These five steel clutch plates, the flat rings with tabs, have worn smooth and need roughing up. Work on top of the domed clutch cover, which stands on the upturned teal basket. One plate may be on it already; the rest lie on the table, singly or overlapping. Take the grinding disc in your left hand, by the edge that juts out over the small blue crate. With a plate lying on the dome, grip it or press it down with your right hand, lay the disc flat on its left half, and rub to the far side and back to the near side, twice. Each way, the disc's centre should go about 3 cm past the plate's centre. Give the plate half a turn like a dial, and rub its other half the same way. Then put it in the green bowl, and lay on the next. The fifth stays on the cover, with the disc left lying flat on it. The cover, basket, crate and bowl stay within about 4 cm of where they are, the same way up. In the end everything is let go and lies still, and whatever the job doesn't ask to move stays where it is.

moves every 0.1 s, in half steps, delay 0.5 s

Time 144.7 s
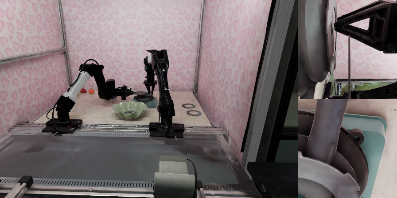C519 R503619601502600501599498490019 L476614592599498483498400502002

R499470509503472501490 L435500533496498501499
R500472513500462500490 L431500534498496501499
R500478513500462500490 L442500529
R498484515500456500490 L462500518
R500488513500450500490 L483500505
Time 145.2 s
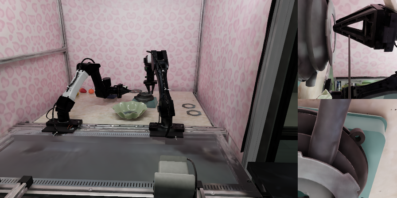C519 R503617601502600498600498493019 L466612598599498484499400502002

R497488516500442500490 L496502499
R496488520503438501490
R493488519503438501490
R491488518500436500490
R489488518500436500490
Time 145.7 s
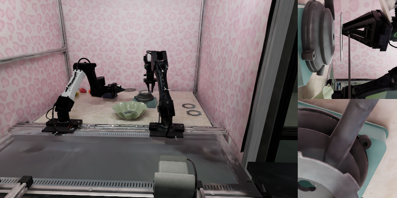C519 R503615603502600498599498512019 L455611604599498487499400502002

R486490517500434500490 L499504503
R485490511500434500490 L501504502
R482490510500434500490 L501506502
R480488510501434502490 L501506502
R478488511501434502490 L501506502
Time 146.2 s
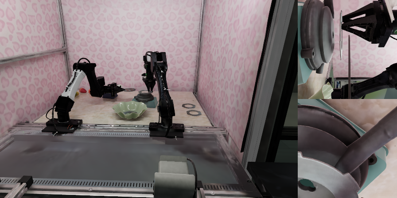C519 R502615607502600499590499544019 L455611604599498486499400502002

R477490507501434502490 L501506502
R475490506501434502490 L501506502
R474496504501434502490 L501506502
R474500504501434502490 L500506500
R474508504499434503490 L500506500
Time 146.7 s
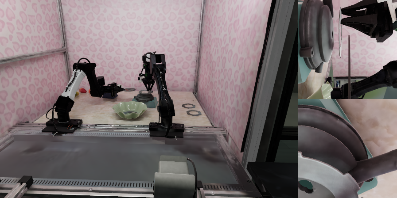C519 R500615610502600500568498573019 L455611604599498485499400502002

R473512506499434503490 L500504500
R475514506501444502490
R478512505501454504490
R482504503501468504523
R487500500501480504523
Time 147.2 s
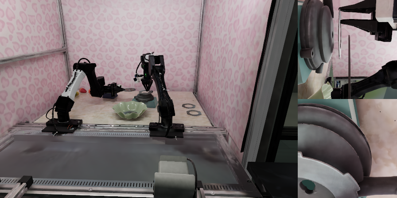C519 R497615611502600501537499593019 L455611604599498485499400502002

R489498499501488504517
R489498499499492504500
R491496497499492504500
R491496497499494504500
R491466497504494505500
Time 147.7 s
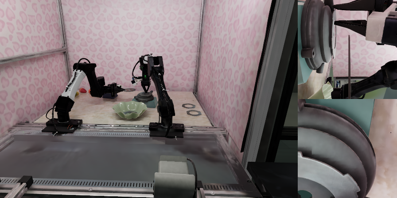C519 R495618612502600501512499599032 L455611604599498485499400503002

R491436499511496507500
R494426500513498507500
R496432499511548507500
R499440498507596510500
R499450496505636511500
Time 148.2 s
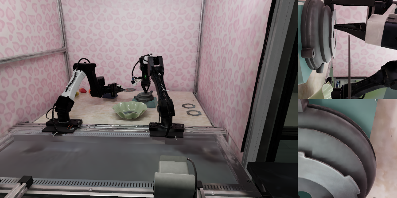C519 R494619612501600501508499600040 L455611604599498485499400503002

R501456496504658511500
R501458497505670511500
R500456500505674511500
R501458502506678513500
R501458502506678513500
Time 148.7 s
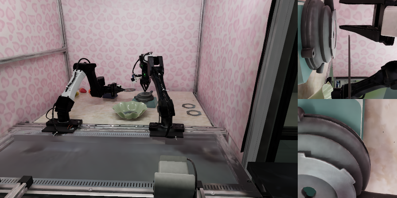C519 R493615612499600502529498596040 L455611604599498485499400503002

R499458504507680510500
R501458502505680511500
R501458504507680510500
R501460504507680510500
R502460506507680510500
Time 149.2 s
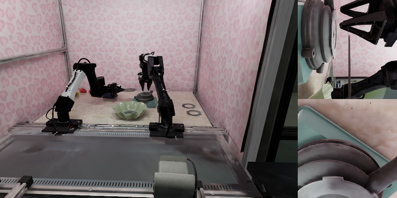C519 R493615612499600501595501530040 L455611604599498485499400503002

R501460504507680510500
R501460477504638505500
R498460454503596503500
R497458444503560501500
R494452456508540500500
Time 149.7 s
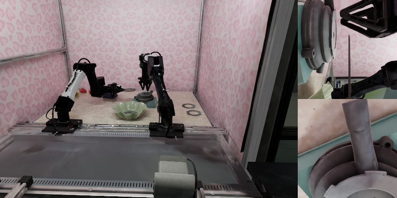C519 R493615612498600501574502433040 L455611604599498485499400503002

R495456472511528501500
R499466477508522500500
R502472480506518500500
R501472483508516500500
R502470485508512500500
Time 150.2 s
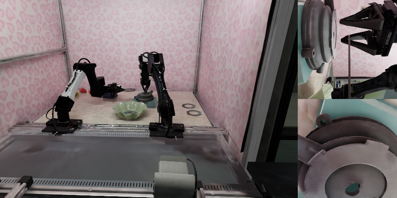C519 R493614604500600496517497401040 L455611604599498485499400503002

R502468485508512500500
R502466487508512500500
R502470487508510500500
R503470491508508500500
R503470495508508500500
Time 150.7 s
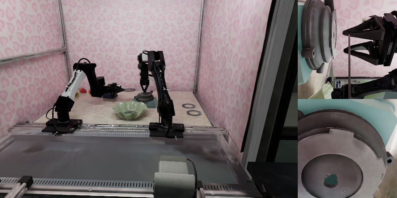C519 R492613599500600495507495400040 L455611604599498485499400503002

R504470501508508500500
R504470501508506500500
R504470501508506500500
R504470501508506500500
R504472501508504500500
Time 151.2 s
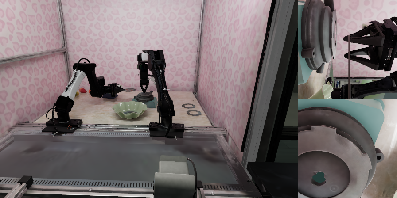C519 R492613596500600495505495400040 L455611604599498486499400503002

R504480501506502500500
R504492501
R504502501
R504508501
R504508499
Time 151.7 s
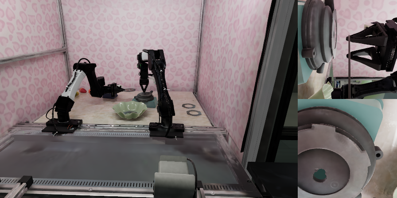C519 R491611596500600497503497400041 L455612604599498486499400503002

R502508499
R502506499
R501504502
R501504502
R501504502
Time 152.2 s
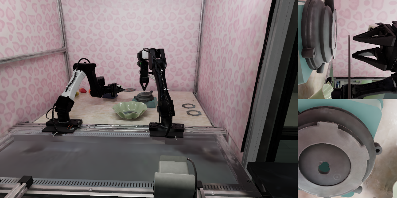C519 R492608596499600499502499400041 L455612604599498486499400503002

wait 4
R501508497502502499500
R502512493504504499500
R501514491506506500500
R501500496511508503500
R498490501516510503500
R497488503518510503500
R496492501518510503500
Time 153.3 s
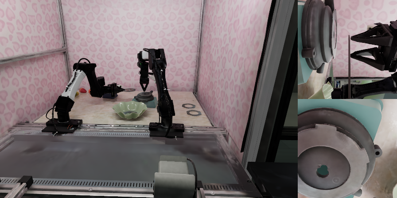C519 R492610595500600498502498400041 L455612604599498486499400503002

R494496502516508503500
R494496502516508503500
R495494504516508503500
R494496506513506502500
R492498509511504503500
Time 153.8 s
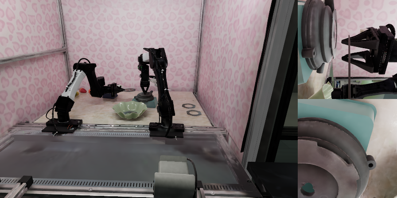C519 R494615592501600500498500400041 L455612604599498486499400503002

R493500511509504501500
R494504508507502502500
R494504506507502502500
R493506504507502502500
R495508504
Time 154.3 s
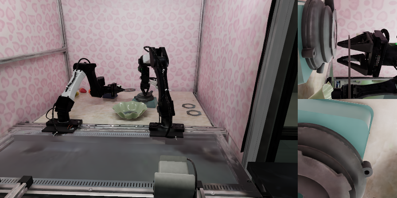C519 R494617591501600504494504400041 L455612604599498486499400503002

R500500500500500500500
hold
hold
hold
R499504503
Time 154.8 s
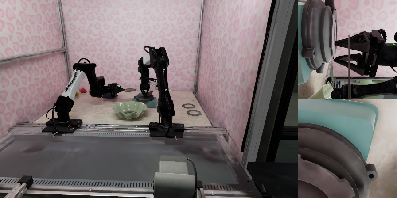C519 R494619592501600506494506400041 L455612604599498486499400503002

R499508503
R499512503500500500492
R499514503500500500492
R500516500500500500488
R499516498498500501492
R500516494498500501479
R500516492496500499483
R500518485494500500490
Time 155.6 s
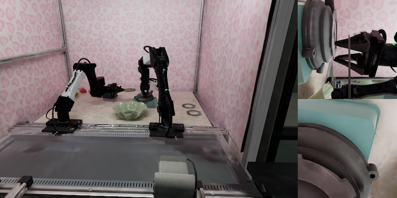C519 R494619592500600508493508400036 L455612604599498486499400503002

R500516485494500500491
R500516485494500500491
R500496485489500499490
R500476485487500500490
R500476485487500500490
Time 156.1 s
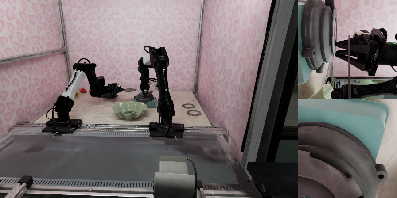C519 R494619594500599510493510401020 L455612604599498486499400503002

R496480495494500500490
R497490497
R496496499
R495496504
R494496506
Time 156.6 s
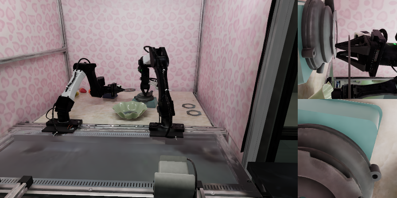C519 R494618592501600507493507400020 L455612604599498486499400503002

R494496506
R495496506
R496498501
hold
hold
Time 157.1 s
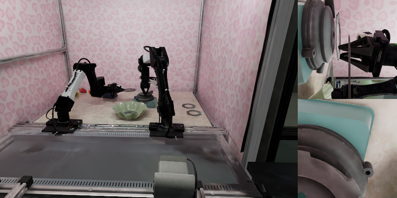C519 R494616591502600505494505400020 L455612604599498486499400503002

hold
R501494502501490502490
R503486501501482504490
R509480503503466501490
R516476503503454501490
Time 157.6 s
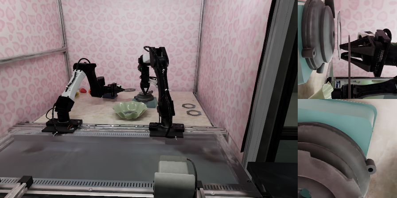C519 R494616592501600505494505400020 L455612604599498486499400503002

R520480504503444501490
R523482507503440501490
R524484509503438501490
R520484510505438503490
R519488513505436503490
R519490513503436503490
R517490515505436503490
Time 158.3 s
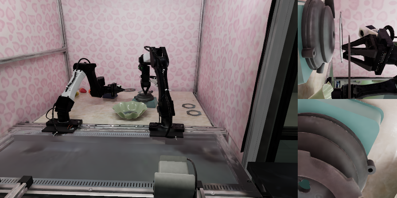C519 R494615592499600504515504401020 L455612604599498486499400503002

R516494516503436501490
R516498516503434501490
R514500517501434502490
R514500519501436502490
R512498519503436501490
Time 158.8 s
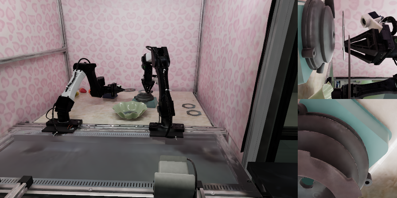C519 R498613594496600504548505413020 L455612604599498486499400503002

R512498517503436501490
R512500517501436502490
R510504518501436502490
R510510520501436502490
R509514516501436502490
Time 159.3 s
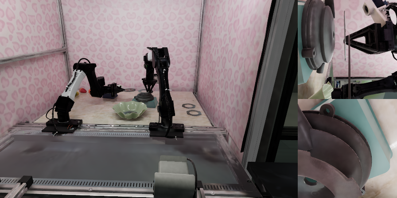C519 R500613596494600502576506436020 L455612604599498486499400503002

R508514518501436504490
R507514517501444504490
R507514515501452504490
R505516509501466504490
R503520503501480504490
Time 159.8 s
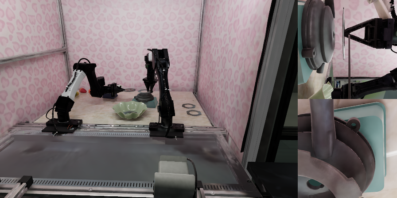C519 R501614600494600501594506467020 L455612604599498486499400503002

R503520497502488499490 L527500487
R503526489501494497490 L555498474
R505522488 L555498474
R508520491 L565498467
R505518490 L565494473
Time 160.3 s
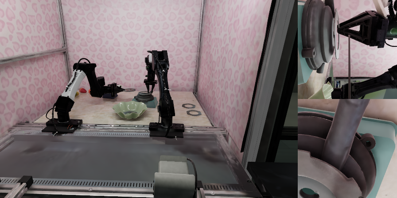C519 R502617602494600498600506495020 L455612604599498486499400503002

R505518490 L566492475
R505518490 L544490488504496499499
R505518490 L535500491505496496499
R505518490 L527510498505494496499
R505518490 L525516499505494496499
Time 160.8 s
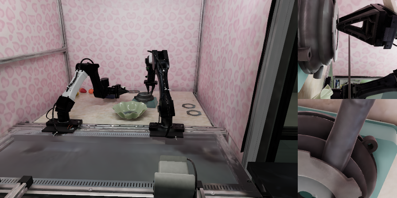C519 R502619602493600500600507497020 L464613598599499484500400505002

R505518490 L523520499505494496499
R505518490 L520510498506498494499
R505518490 L515504500507500496499
R505518490 L509510501
R505518490 L506514500503500501499
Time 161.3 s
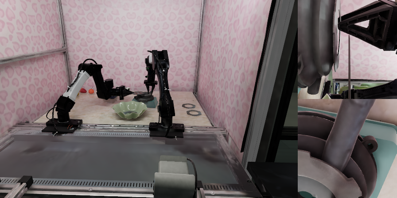C519 R502619602493600500600507497020 L472615595599499485500400506002

R505516490 L506520500
R505516490 L506524500501500504499
R505518490 L506526500
R505516490 L506526500
R505516490 L506524500495502506499
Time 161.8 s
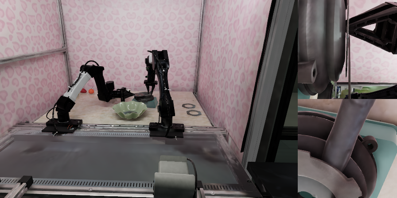C519 R502619602493600500600507497020 L474618594599498487499400504002

R505516490 L506524500493502504499
R505516490 L506524500493502504499
R505516490 L506524500493502504499
R505516490 L506524498491502505499
R505516490 L503522497491500505499
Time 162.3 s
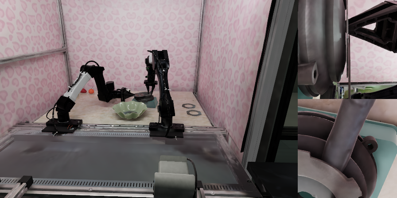C519 R502619602493600500600507497019 L474618594599498487498400500002

R505516490495498497490 L503522497492500507499
R505516490495498497490 L503522495492500507499
R505516490495498497490 L496508520498488501499
R505516490 L489494545505474494499
R505516490 L490498568501460496499
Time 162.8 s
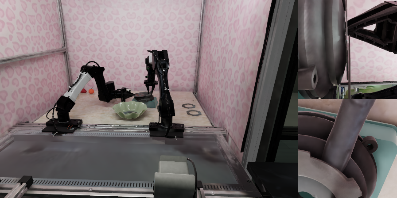C519 R502619602493600501600507498019 L475618595599498487498400499002

R505516488495498497490 L492500588497446497499
R505516488493498498490 L494500596493440498499
R505516488493498498490 L494502600493434498499
R504516486493498498490 L495502583493444498499
R505516488493498498490 L494500569495454497499
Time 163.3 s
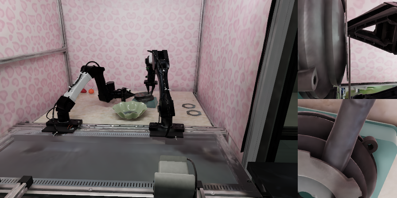C519 R502619603493600501600507498019 L475618596599498489497400498002

R505516488493498498490 L491500551493466498499
R504516486493496498490 L490500541491474499499
R505516488493496498490 L488502510492498500499
R505516488493496498490 L488504483494518500499
R504516486493496498490 L487506458494536502499
